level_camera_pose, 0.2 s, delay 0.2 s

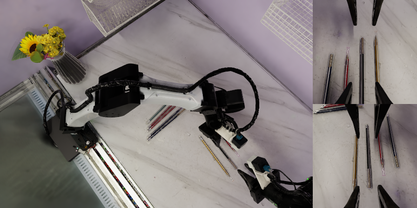R 295 702 -13, -43 71 56, 82 4 57, 28. L 228 713 84, 36 73 -58, -83 -4 -56, 30. Camera 779, 0 96 30, 100 0 0
R574676247457571556582504557028 L557678271536573442417496444030

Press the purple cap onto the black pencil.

R577673243458570557581501558028 L554673276538572442418498443030
